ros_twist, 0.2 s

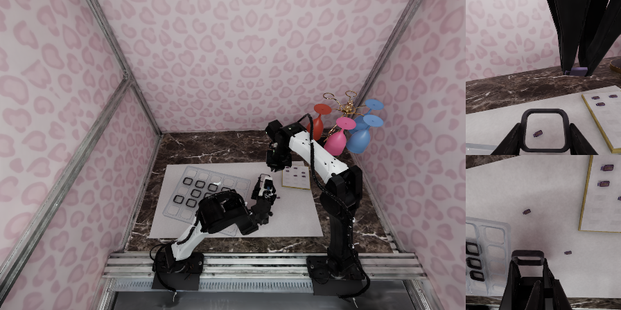R 360 -91 156, 2 12 -99, -11 -99 -12, 12. L 336 -54 94, 99 -13 -2, -13 -98 -12, 47. Camera -117 36 887, 60 6 -79, 4 -100 -5

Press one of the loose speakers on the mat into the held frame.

right_twist: {linear: {x: 0.016, y: 0.080, z: -0.009}, angular: {x: 0.05, y: -0.03, z: 0.01}}
right_gripper: {position: 0.000}
left_twist: {linear: {x: 0.004, y: 0.005, z: -0.002}, angular: {x: -0.01, y: 0.00, z: 0.01}}
left_gripper: {position: 0.004}
